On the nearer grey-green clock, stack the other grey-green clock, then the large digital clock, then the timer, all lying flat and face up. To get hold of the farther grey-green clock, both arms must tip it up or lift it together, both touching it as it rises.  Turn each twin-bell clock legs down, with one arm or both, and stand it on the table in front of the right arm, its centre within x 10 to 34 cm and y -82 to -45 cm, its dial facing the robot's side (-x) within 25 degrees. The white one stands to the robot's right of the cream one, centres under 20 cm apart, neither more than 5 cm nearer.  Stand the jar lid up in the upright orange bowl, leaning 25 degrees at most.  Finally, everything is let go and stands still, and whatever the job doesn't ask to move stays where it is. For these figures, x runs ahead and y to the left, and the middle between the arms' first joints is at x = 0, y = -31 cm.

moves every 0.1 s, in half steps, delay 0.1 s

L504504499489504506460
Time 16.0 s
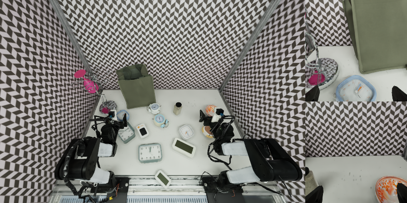C551 R591660359497505600600500503093 L441665358502514599600502498093

L510508500479506512460
L514506501472510517460
L516506503468512520468
L520520500459514522478
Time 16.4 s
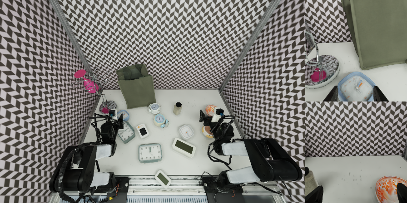C551 R591660359497505600600500503093 L441665358502521598600506497037

L524532494452516525493
L524538492448518526500
L522536490448518526500
L521534486448516528500
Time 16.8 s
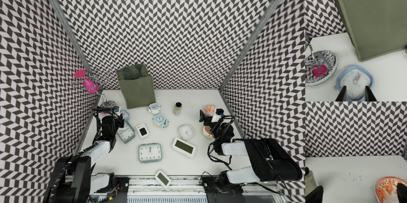C551 R591660359497505600600500503093 L444667359505543590598516487023

L522532484449518529500
L520528483449516529500
L514526482449514529500
L512530482449514529500
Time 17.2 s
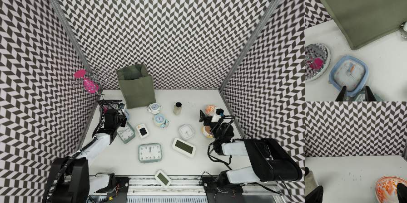C551 R591660359497505600600500503093 L448669359507560580594522475023

L510534480447514530500
L509534477447514530500
L508530479447514530500
L507528477449514531500
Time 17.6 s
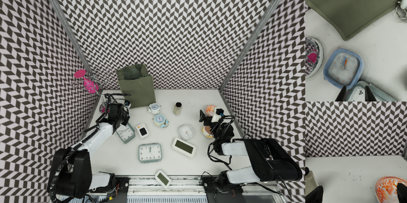C551 R591660359497505600600500503093 L451672358504577563589526463023

L507526477449514531500
L505524474449514531500
L505522473449514531500
L503520472449514531500
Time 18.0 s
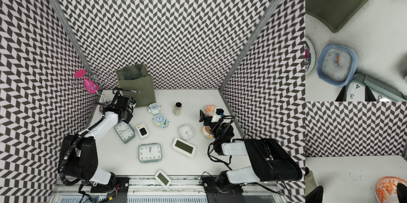C551 R591660359497505600600500503093 L454674358497589545583527450023

L504520470447514530500
L502520468447514530500
L501518465447514532500
L499516463447514530500
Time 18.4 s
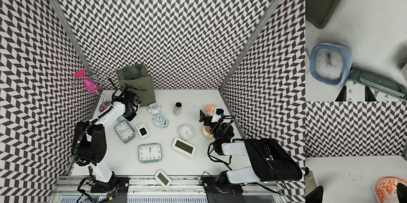C551 R591660359497505600600500503093 L457677358488596525575525439023

L499514465449514531500
L493510464459510524500
L493508464458510526500
L493506464456512526500
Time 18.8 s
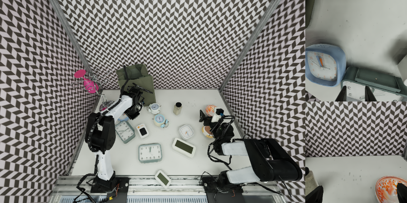C551 R591660359497505600600500503093 L459679357479597508569521431023

L496504471461510523500
L492504468470508519500
L485498464477504514500
L483494470484504511500
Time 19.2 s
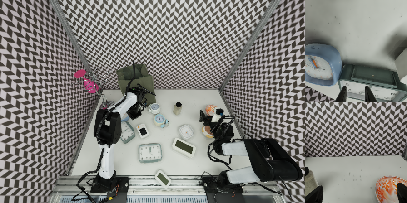C551 R591660359497505600600500503093 L460680356472596496565516426023

L488494479488502508500
L489494484488502508500
L493496486491502506500
L494500491493502505500
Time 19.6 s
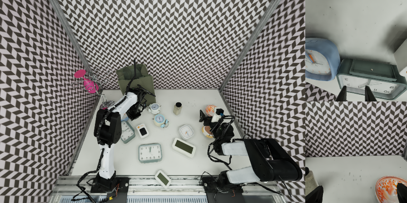C551 R591660359497505600600500503093 L459679355470595493564515425023

L496504491
L499504496
hold
hold
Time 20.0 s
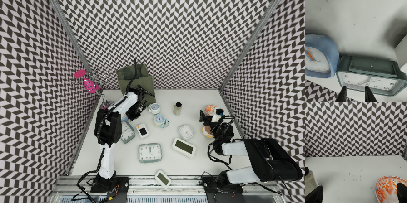C551 R591660359497505600600500503093 L458679353468594491564514424023

hold
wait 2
R471504490499494496460 L502516498
R443508481496490491460 L501532496
R422512472494486487460 L501544494
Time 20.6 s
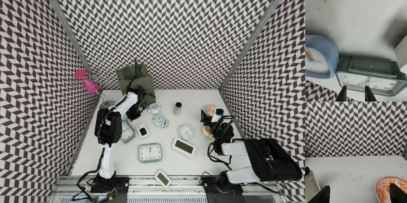C551 R589660359495505600600500505064 L458680353468594491563514424023

R418510470495486483460 L502546498
R427510469498490481461 L505544505
R429514470496492481481 L504544509505498497500
R429514470496492481500 L503542507
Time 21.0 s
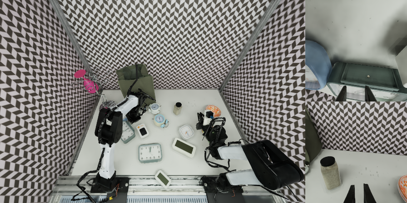C551 R573662354484509598598494517005 L458687351467594489563513424023

R430510472496492481500 L503538507
R434510473496492481500 L501534504
R434512473496492481500 L498524500
R432510474498492481500 L493518495
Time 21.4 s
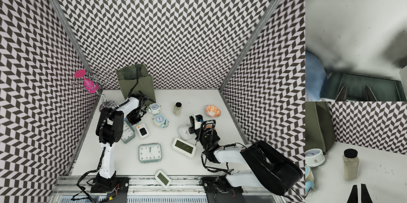C551 R559665349476514596595486526002 L458692351467594490563513424023

R429506478498492481500 L490512490
R426502481500492482500 L487504485
R424506483498492481500 L485494483
R426512481496492481500 L483486482507498497500
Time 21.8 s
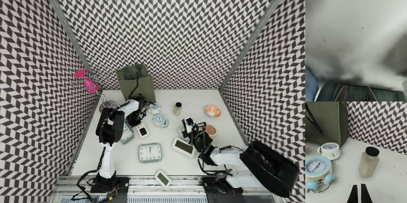C551 R544666343467518593591478536002 L457697348467593487563512423023

R427516479496492481500 L481478484509498496500
R425516479496492481500 L478474486511498496500
R423516479496492481500 L476476485511498496500
R423514479496492479500 L481478492509496496500
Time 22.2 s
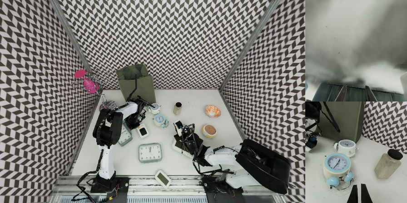C551 R533668339462522590586473543002 L455696344467594488562512423023

R423514479496490479500 L485480501509496498500
R425516479496490479500 L490482508509496498500
R423520477496490479500 L496466511509496496500
R421522476494490478500 L499452516509496496500
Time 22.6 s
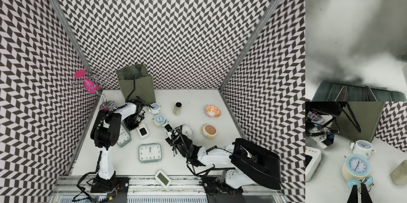C551 R519670335457528586580467551002 L454696343467594488562512423023

R421520476496488479500 L502438521509496496500
R421518476496488481500 L504430519510494492500
R421520474496488479500 L504432513509492487500
R420520472496488479500 L502438502505492485500
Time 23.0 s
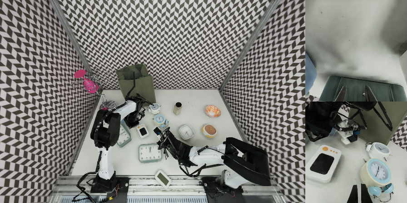C551 R505672330452533581572463558002 L455691346468594490562513423023

R418520472496488479500 L502442498506488479540
R420522472494486478500 L503446496507488473540
R422524472494486478500 L505448497508486469540
R422524472494486476500 L507450495509486467532
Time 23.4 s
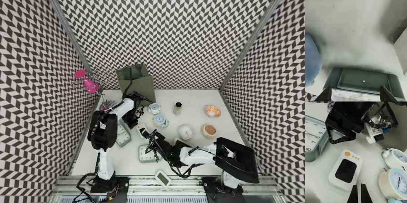C551 R491674326448539576564459565002 L455686346474596489566509426066

R419526468494484476500 L509454494509488467522
R417526465494484476500 L512458492507488467507
R417528465494482476500 L510466492505492473500
R418530463494482476500 L508476491504494480500
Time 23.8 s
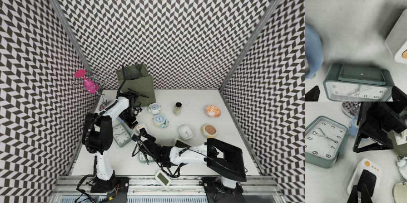C551 R478676322446545571556456570002 L455681345487599491571503430093

R423530467494482478500 L505482493503496486500
R445528471495486483500 L505484495504498491500
R454526475495486483500 L503482496504498491500
R461522478495488485500 L503482496506496491500
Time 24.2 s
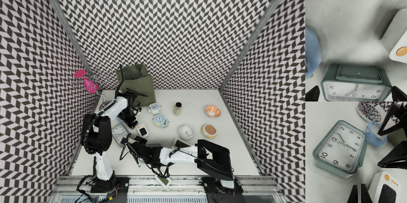C551 R467678318445551566547454575002 L456681345491599490572500430093

R457518479496488487500 L502482498505496493500
R461516478496490489500 L500488500505498495500
R468518477498490489500 L502496502
R473518480498492489500
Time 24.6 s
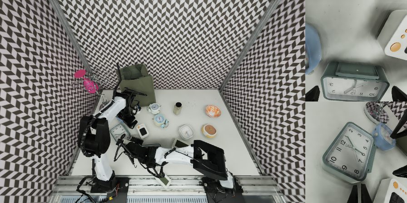C551 R461679316445554563542453578002 L456678344494600492573499431093

R475518483498492489500
R474514485498492491500 L499502504
R474512485497492493500 L499502504
R477512483499492494500
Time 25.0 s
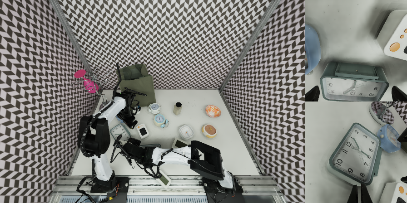C551 R458680316445556562539453579002 L456679344495600492573499431093

R481514484499494494500
R486512487499494494500
R490512490
R489508492
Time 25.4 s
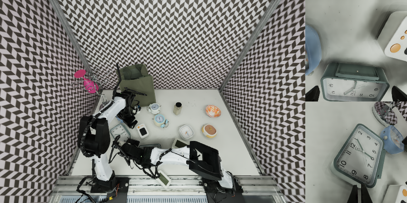C551 R457681315445558560537452580002 L456679345495600493573499431093

R489506492
R489506492
R491506492
R495506493
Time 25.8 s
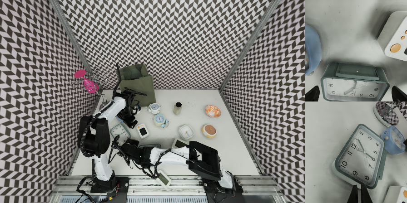C551 R456681314445558560536452580002 L456679345495600493573499431093

R497504495
hold
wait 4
R496514497500502502500 L496520499
R491528492 L494538497500502502500
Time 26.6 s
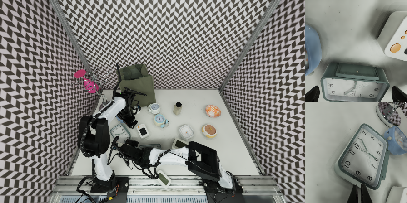C551 R456682313445559559535452580002 L456679345495600493573499431093

R491538492 L492550498
R491538496501504504500 L495552505
R493530503502506509500 L500550512
R495526507502506509500 L502554513
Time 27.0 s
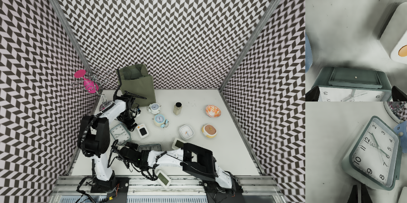C551 R455690311446561558532451581002 L455686343495599492572498431093

R498518508502506509500 L505548507
R502516509503506507500 L506542501
R505512507501506506500 L507528497
R507510507501506504500 L509520496
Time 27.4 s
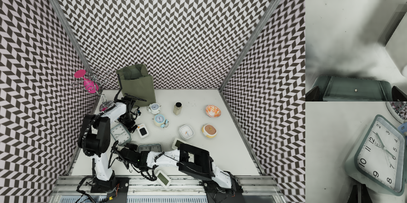C551 R453692312444559558534452581002 L455691342495600492572498431093

R509512506502506502500 L509514496500504500500
R511514506502506502500 L505510495
R511512506502506502500 L498506491500516500500
R511510508502506502500 L493502486500528502500
